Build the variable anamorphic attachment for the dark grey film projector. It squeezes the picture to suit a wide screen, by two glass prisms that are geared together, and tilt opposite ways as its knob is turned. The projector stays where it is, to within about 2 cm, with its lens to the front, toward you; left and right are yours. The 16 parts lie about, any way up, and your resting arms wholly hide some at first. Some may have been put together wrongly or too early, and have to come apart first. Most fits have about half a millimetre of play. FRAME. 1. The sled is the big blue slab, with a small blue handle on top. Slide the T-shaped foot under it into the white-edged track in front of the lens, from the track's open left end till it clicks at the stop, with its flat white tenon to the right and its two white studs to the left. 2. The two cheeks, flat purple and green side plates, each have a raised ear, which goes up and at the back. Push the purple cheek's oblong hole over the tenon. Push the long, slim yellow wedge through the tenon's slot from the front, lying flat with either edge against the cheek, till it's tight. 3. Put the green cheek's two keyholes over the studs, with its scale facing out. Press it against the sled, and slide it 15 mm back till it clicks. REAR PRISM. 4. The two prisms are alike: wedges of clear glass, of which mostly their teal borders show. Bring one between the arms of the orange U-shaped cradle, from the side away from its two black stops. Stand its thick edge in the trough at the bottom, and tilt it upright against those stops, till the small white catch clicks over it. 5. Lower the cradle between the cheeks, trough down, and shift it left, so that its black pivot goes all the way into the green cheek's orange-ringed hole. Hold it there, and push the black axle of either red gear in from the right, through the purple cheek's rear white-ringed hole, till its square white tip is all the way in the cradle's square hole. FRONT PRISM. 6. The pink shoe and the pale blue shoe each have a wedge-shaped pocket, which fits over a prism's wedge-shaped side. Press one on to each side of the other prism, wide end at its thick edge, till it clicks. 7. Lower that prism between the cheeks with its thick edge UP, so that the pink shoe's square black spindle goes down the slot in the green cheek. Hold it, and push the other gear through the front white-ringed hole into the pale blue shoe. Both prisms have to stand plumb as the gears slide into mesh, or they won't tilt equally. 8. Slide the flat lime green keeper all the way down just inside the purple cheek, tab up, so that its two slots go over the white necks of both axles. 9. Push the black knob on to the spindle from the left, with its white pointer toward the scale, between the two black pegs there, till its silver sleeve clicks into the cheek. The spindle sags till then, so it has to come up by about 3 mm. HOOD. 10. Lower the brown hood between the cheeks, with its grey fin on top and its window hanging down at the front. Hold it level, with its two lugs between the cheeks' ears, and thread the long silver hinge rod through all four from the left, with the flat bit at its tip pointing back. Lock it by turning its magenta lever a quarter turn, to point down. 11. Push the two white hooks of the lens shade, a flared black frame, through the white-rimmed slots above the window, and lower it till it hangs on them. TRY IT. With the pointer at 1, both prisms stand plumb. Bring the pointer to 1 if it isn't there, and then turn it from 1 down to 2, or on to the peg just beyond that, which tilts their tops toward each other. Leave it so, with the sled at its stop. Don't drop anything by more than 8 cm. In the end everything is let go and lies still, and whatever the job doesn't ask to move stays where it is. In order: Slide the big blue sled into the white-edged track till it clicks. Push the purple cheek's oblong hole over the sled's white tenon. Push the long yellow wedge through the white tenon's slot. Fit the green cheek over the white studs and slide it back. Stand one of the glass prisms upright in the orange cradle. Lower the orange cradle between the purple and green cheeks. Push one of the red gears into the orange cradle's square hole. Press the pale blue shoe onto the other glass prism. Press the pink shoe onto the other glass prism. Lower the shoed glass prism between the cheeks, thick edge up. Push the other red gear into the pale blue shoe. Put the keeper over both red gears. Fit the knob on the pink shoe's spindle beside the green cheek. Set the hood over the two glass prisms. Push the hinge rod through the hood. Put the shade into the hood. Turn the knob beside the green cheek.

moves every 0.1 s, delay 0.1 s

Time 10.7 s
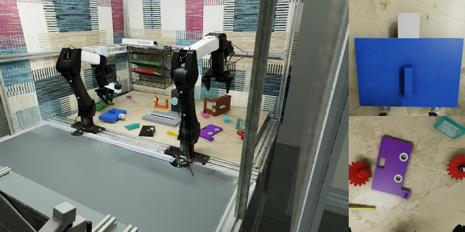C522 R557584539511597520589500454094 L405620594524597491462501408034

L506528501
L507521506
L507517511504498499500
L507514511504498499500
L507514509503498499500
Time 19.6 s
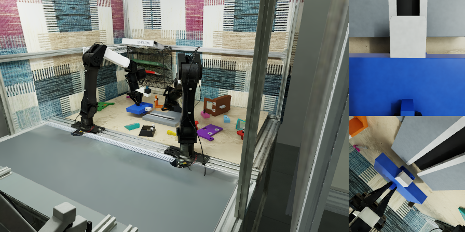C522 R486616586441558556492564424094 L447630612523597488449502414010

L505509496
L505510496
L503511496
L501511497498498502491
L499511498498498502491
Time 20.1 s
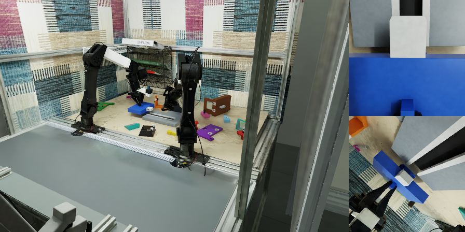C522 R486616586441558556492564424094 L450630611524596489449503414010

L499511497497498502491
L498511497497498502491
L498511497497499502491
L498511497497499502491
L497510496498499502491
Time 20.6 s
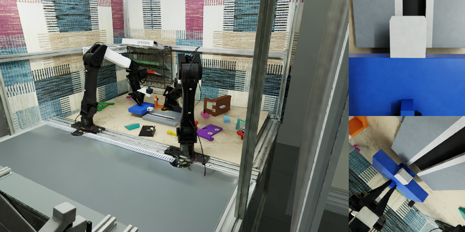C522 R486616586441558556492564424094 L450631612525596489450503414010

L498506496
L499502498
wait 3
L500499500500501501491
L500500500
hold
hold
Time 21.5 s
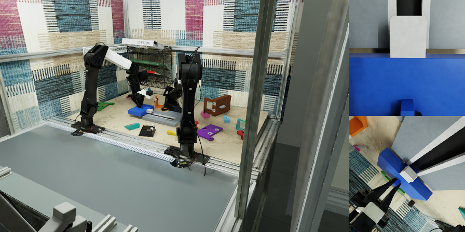C522 R486616586441558556492564424094 L450633610523597488450501413010

hold
hold
hold
L500498500
hold
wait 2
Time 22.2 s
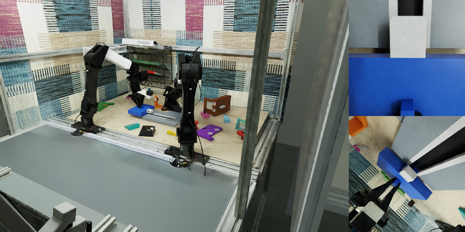C522 R486616586441558556492564424094 L450633611523597488450501413010

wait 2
L502499499
L503499498499500500491
L504499498
L504500497
L504502497
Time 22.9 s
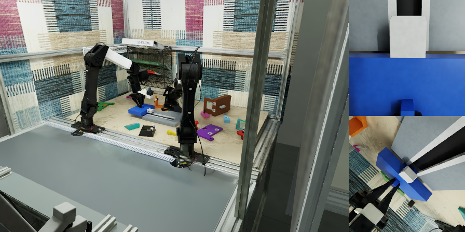C522 R486616585441559555492564424094 L451632610523597488449501414010

L504502496
L505502496
L506502495
L507502494
L508502493
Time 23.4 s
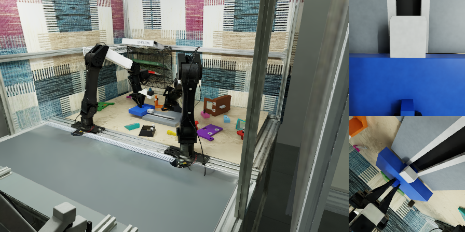C522 R486616585441559555492564424094 L451632610521597489449501414010

L508502494498499498491
L507500496498499498491
L505500496498499497491
L505500496498499497491
L505500496498499497491
L505500496498499497491
L505500497498499498491
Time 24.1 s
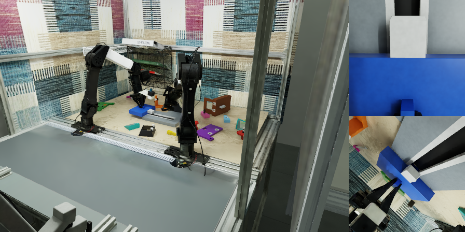C522 R486616585441559555492564424094 L452633609520597489450500414010

L505500497498499498491
L505500497498500497491
L505500497498500497491
L504500497
L504500498
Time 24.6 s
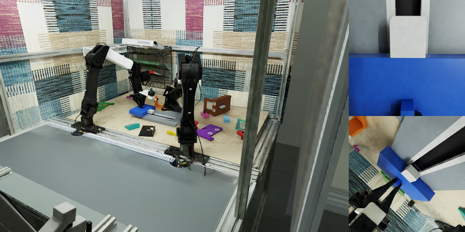C522 R486616585441559555492564424094 L452633609520597489451500413010

L503500498
L503499498
L501499499
hold
hold
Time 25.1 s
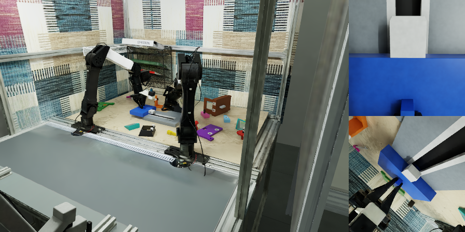C522 R486616585441559555492564424094 L453633608522597487451500413010

L501500499
L503500498499500499491
L505501497
L506501496
L507500496
L506500496
L505500497
L505500497
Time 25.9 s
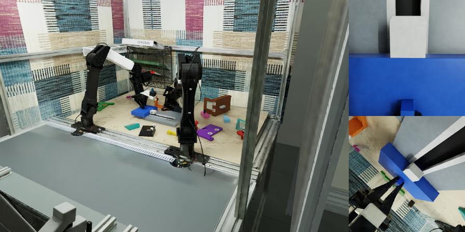C522 R486616585441559555492564424094 L456633607524596486450500413010

L503500498
hold
L499500500501500502514
L498500501501500502509
L498500501501500502507
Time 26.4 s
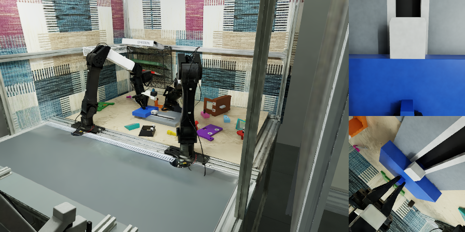C522 R486616585441559555492564424094 L458633605526595485450500413015

L492503505503499504500
L490504506503499505500
L490505506503499505500
L491504505502499505500
L493504504502499504500
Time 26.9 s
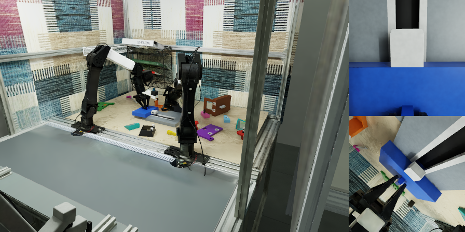C522 R486616585441559555492564424094 L459632605527595485450501414019

L495503502
L497502501
L499501500
hold
hold
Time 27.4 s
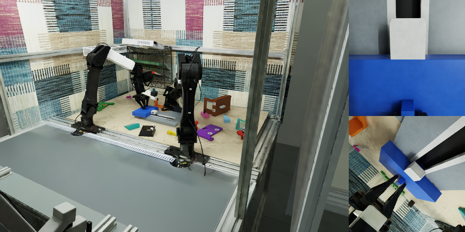C522 R486616585441559555492564424094 L457633606524596487450501413019

hold
R516501499497505498460 L493490502498500499500
R531501498494510496460 L486480505496500498500
R535501498493511495475 L485475506496501498500
R542500496492513494495 L480473505492502493500
R543499495491513493500 L475475501489503489500
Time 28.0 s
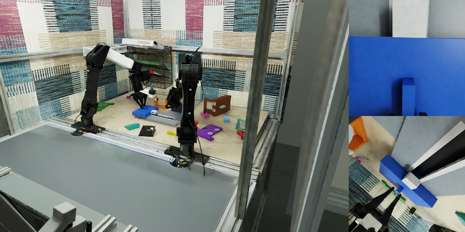C522 R494617584447564556488560421051 L453631609523596484452497412019

R537496495492511494500 L476480498488503489500
R539495493492511493500 L478483495488503487500
R540496488490512493500 L481485491487504484500
R536497488491510493500 L485486490488503485500
R538496484490511493500 L486489493489501483487
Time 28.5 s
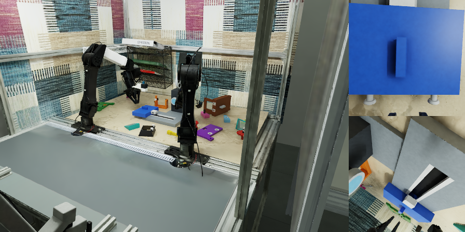C522 R508617581461573556478551417050 L443626612534590473453491412019

R538496480489511493500 L490491493490501481487
R535496481490510494500 L493493493492501482495
R535496477489511494500 L496496497493500481500
R535497474488511494500 L500499500493499480500
R532497475489510494500 L502501501494498482505
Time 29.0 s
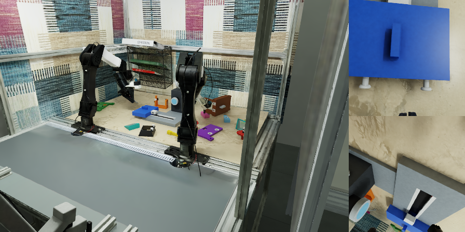C522 R521617574474582551468542415050 L438625613550580466454491411001

R532497471488510494500 L504509505494497481505
R531497468487510494500 L506514507495496480500
R528497469488509495500 L506514508496496481500
R527497466487510495500 L506516510497495480500
R526497462486510496500 L506516512499495479500
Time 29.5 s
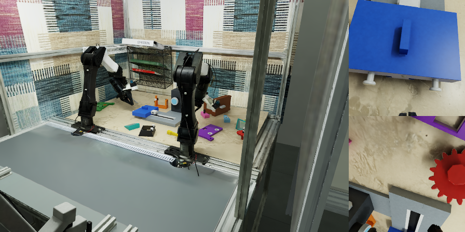C522 R533617563485590542458533415050 L437630615565567464459492409001

R524497464486509496500 L506515511499495480500
R523496461485509496500 L505514510500495481500
R521497458484509497500 L504510509501495482500
R519497459485509497500 L504507507501495484500
R517495456485509497500 L503503504500497488500
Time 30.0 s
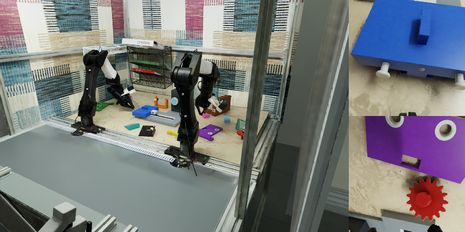C522 R542617550494595529447522418050 L437637619578554468464497407001

R514494456484508498500 L504499502500499491500
R513494457485508498500 L503497500500499493500
R509495468488505499500 L503497500500499494500
R505495471489504500500 L502498499500499495500
R503495474490503500500 L501498499499499495500
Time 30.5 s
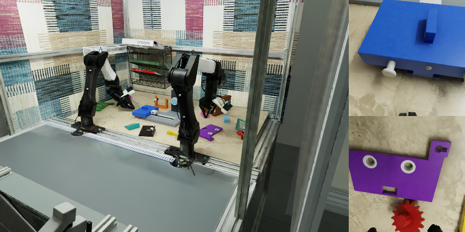C522 R547616537499599516439512422050 L438638620581550470466500406001

R504494475491504500500 L501499498499500496500
R503493477491503500500
R503493480492503500500 L500500498
R503494482493502500500
R503494483493502500500 L500500498
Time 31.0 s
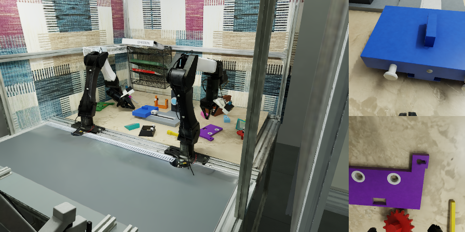C522 R548615531499600509435506424050 L438637620583547471466502406001

R502494483493502500500 L499500498
R502494483493502500500 L499501498
R502494485494501500500
R502494489495501500500
R501495492496500500500
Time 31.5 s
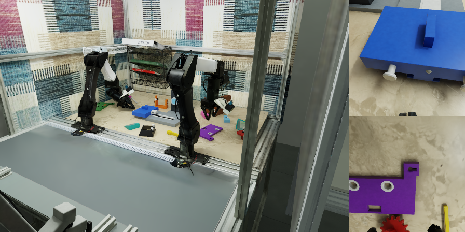C522 R549615527499600505433503426050 L438637620584546470466502406001

R501495493497500500500
R501495493497500500500
R501495493497500500500
R501496494
R500498496
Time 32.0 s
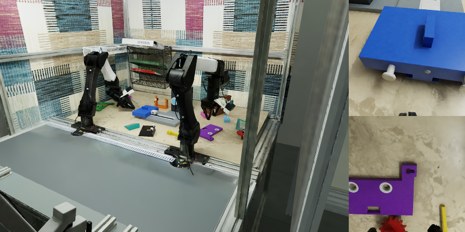C522 R549614526499600504433502426050 L438637620583546470466501406001

R500500497
hold
hold
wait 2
L505500497
L509500494500501501500
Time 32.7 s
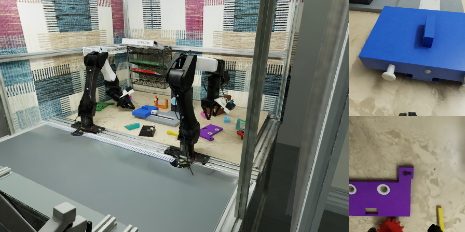C522 R549614525499600502433501426050 L438637620583546470466501406001

L513499494
L517497496
L518495497504502499500
L518493498505502499500
L518491500506502498500
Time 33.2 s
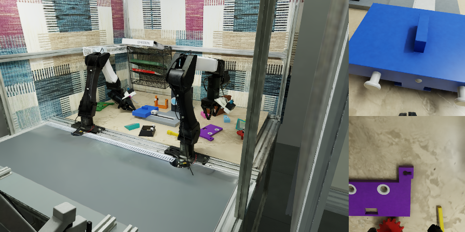C522 R549614525499600502433501426050 L441640615582546467465496407001

L518490500506501498500
L516490501505501498500
L514490502505501498500
L512489504505501498500
L511488503505501497500
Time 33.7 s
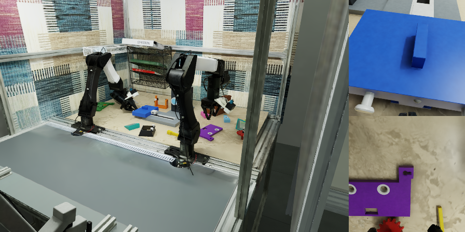C522 R549614525499600502433501426050 L445640614581547465463495407001

L510487503506501497500
L510486503506501497500
L510485502506501497500
L511486502505501497500
L511486501505501497500
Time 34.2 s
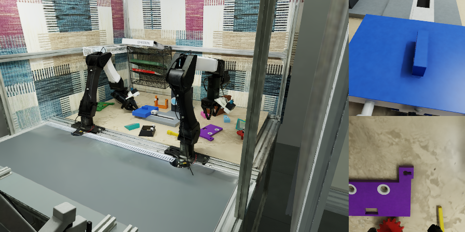C522 R549614525499600502433501426050 L446639613581547465463496407001

L511486502505501497500
L511486501505501497500
L512485500505501497500
L514486498505502497500
L517487497505503497500
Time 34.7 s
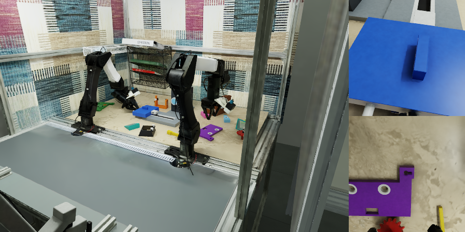C522 R549614525500600502433501426050 L448638613581547466463496407001

L519488496505503497500
L519489496505502497500
L522489494505502497500
L523489494505502497500
L524489495505503497500
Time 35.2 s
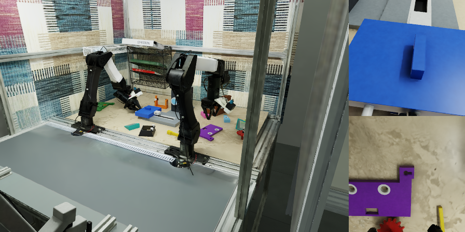C522 R549614525499600502433501426050 L452638610580547464461495408001

L519489498505502497500
L517489499505501497500
L515489499505501497500
L516489498506502497500
L516489498506502497500
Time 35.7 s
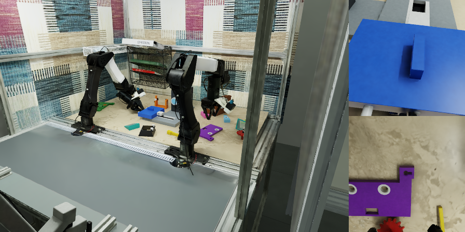C522 R549614525499600502433501426050 L457638607579547462459494409001

L516489498506502497500
L516489498506501497500
L514489499506501497500
L512489501506501496500
L509489502505501496500
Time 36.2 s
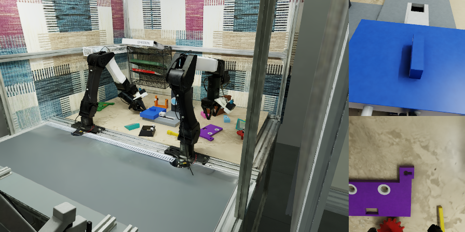C522 R549614525499600502433501426050 L459638606579548461458495409001

L508489502505501496500
L508489502505501496500
L508489502505501496500
L508489502505501497500
L506491503504501497500
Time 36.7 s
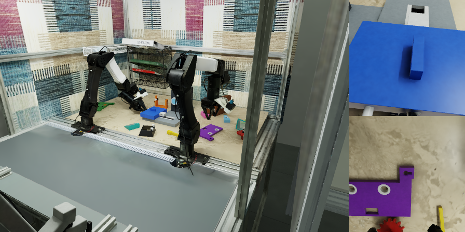C522 R549614525499600502433501426050 L461637606579547461458497409001

L503494503503500498500
L502498502
L501499502
hold
hold
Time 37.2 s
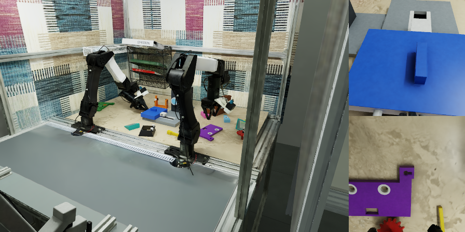C522 R549614525499600502433501426050 L462635606580547463458501409001

hold
L508500495499501500500
L516500490499502500500
L524500486500503500500
L526501485500503500500
L526502487500502501500
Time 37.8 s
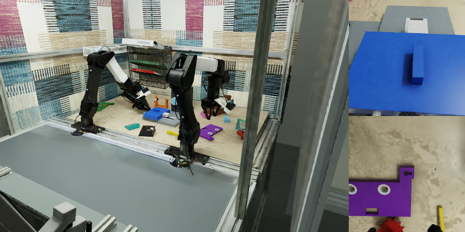C522 R549614525499600502433501426050 L467634603579546460455501411001

L525503489500501502500
L526505489500501502500
L527506490500501502500
L522506495
L516508500
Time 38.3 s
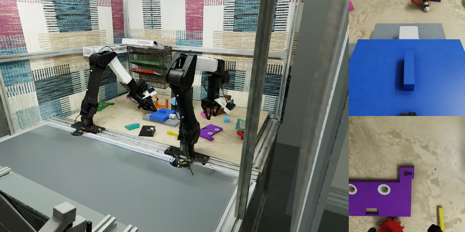C522 R549614525499600502433501426050 L477633596578545456450501413001

L511509503500498503500
L509510503500498503500
L510510502
L510510501
L509511502
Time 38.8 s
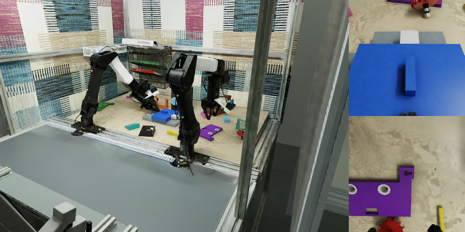C522 R549614525499600502433501426050 L480632594578545455450501413001

L508512502
L508511504501499502500
L508511504501499502500
L508512503501499503500
L507512503501498503500
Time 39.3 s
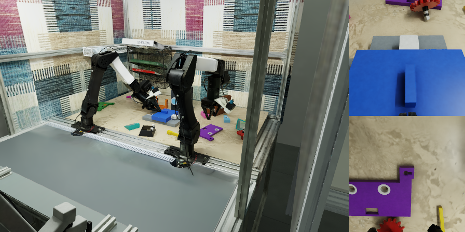C522 R549614525499600502433501426050 L482632593577545455449501414001

L506512504501498503500
L504512505501498503500
L497512510501497502500
L491512514501497502500
L486513516501497502500
L482513516501497503500
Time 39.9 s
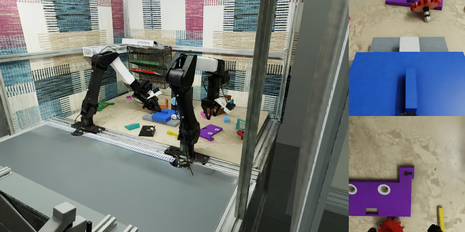C522 R549614525499600502433501426050 L483632593578545456450501414001

L484513511500498503500
L484513507499498504500
L483513506499498504500
L483512507499498503500
L487509506
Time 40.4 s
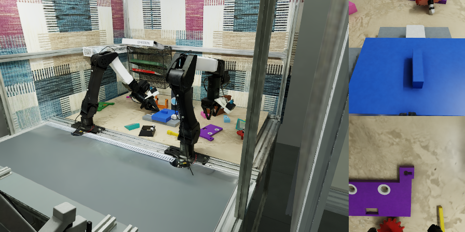C522 R549614525499600502433501426050 L479633597578545458452501412001

L488507505
L489506504
L487505505
L487505505
L489504504
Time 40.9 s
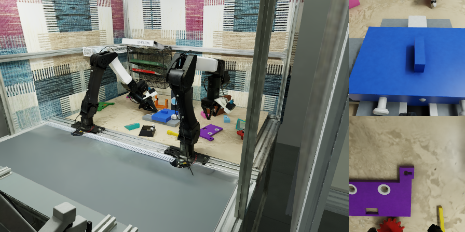C522 R549614525499600502433501426050 L476634599578546459453502412001

L491504502
L494503501
L495503501
L495503501
L495502501
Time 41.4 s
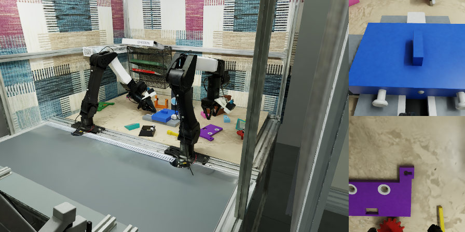C522 R549614525499600502433501426050 L474635599578547458452501412001

L496502501
L497502500
L499502499
L499502499
L499502500
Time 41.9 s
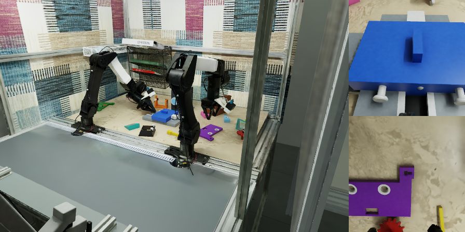C522 R549614525499600502433501426050 L473635600578546458452501412001

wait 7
L505501496
L510501493
L514501491500501501500
L518500491
L517500493
L515500498502500500500
L514500501
